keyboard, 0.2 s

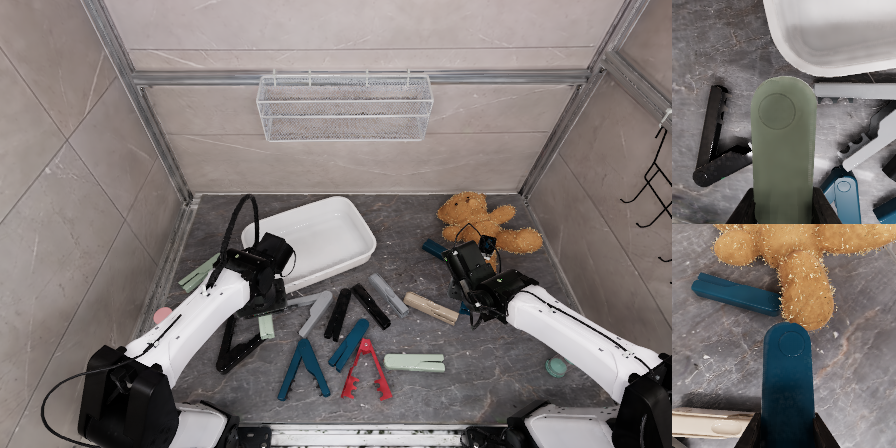R 317 731 420, 30 76 58, 92 -7 -40, 30. L -169 739 367, -12 97 22, 97 6 25, 30. Camera 879, 0 77 64, 100 1 0

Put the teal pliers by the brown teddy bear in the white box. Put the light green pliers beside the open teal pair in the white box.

R> a44 f1 w34 k1 q8 l3 x15 L> a4 r9 w54 k1 q4 j3 x16
